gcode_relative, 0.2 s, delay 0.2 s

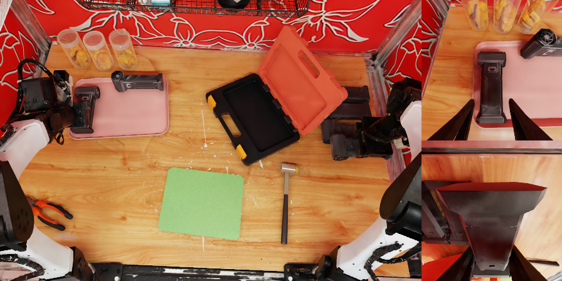R 334 -425 76, 5 8 -100, -100 2 -5, 50. L 440 370 74, 60 2 -80, 5 -100 0, 60. Camera -2 -4 852, 41 -1 -91, 0 -100 2

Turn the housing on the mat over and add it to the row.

T1 G91 G1 X-0.6 Y0.1 Z0.1 A0.0 B0.0 C0.0 S7.7
T2 G91 G1 X0.0 Y0.0 Z0.0 A0.0 B0.0 C0.0 S59.6
